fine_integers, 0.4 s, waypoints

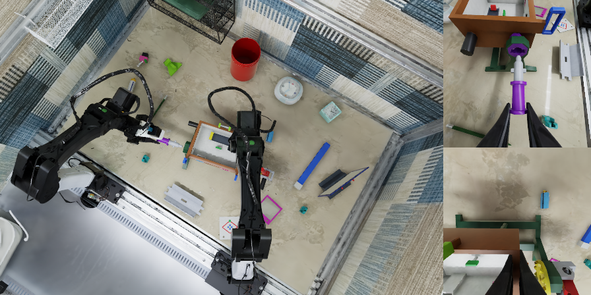R 382 -89 136, 21 6 -98, 24 -97 -1, 9. L 245 187 107, 16 -69 -71, -97 -23 1, 24. Camera 163 -126 1189, 16 9 -98, 53 -85 0
38161,-8850,13591,-30653,-3708,-3390,894,24519,18732,10724,19908,-15631,8125,2435

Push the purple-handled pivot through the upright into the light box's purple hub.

38024,-8819,12936,-30676,-3734,-3325,0,24526,18766,10693,19933,-15645,8111,59
